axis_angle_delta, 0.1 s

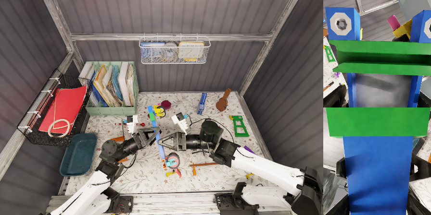R 168 58 333, 4 100 -6, 43 -7 -90, 76. L 210 78 345, 40 -88 24, -41 6 91, 88. Camera -107 67 894, 63 -1 -78, -2 -100 0

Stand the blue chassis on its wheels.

right position: 0.0 0.0 0.0; gripper: 3.5
left position: 0.0 -0.2 0.7; rotation: -0.61 -0.76 0.22 2.1; gripper: 8.9
